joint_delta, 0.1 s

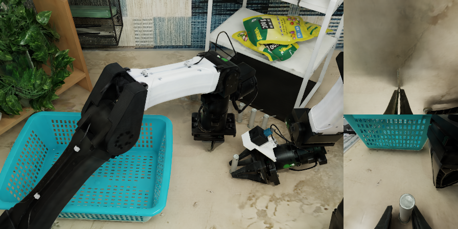R joints 2 110 39 -16 -69 -88, 241 -135 22, -5 93 -36, 100 5 -1, 30. L joints -52 145 130 -74 -1 -50, 307 -78 23, 0 0 -100, -3 -100 0, 5. Camera -244 0 713, 69 2 -72, 2 -100 -2

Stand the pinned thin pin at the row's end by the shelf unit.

R507503505512501508501 L499498548448501499495
